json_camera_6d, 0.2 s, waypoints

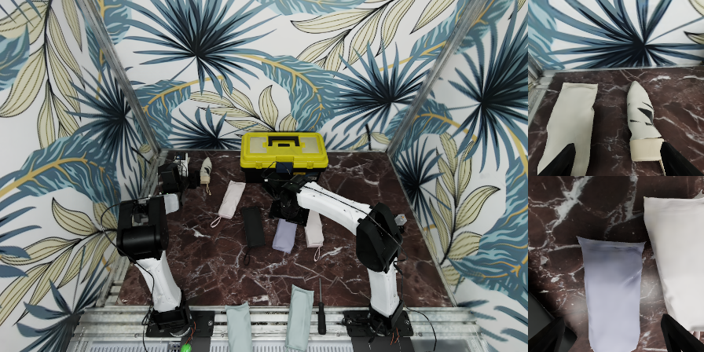R 90 156 892, 5 46 89, 97 20 -16, 87. L -312 -17 1013, 2 -42 91, 100 4 0, 77. Camera 881, 1 -62 -78
{"right": {"position": [0.090, 0.156, 0.892], "rotation": [0.254, -0.864, 0.435, 0.966, 0.202, -0.163], "gripper": 0.087}, "left": {"position": [-0.312, -0.017, 1.013], "rotation": [0.036, -0.907, -0.420, 0.999, 0.040, 0.000], "gripper": 0.077}}

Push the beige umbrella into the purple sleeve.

{"right": {"position": [0.090, 0.156, 0.892], "rotation": [0.254, -0.864, 0.435, 0.966, 0.203, -0.161], "gripper": 0.088}, "left": {"position": [-0.272, -0.006, 1.025], "rotation": [-0.017, -0.946, -0.323, 0.999, -0.029, 0.035], "gripper": 0.078}}
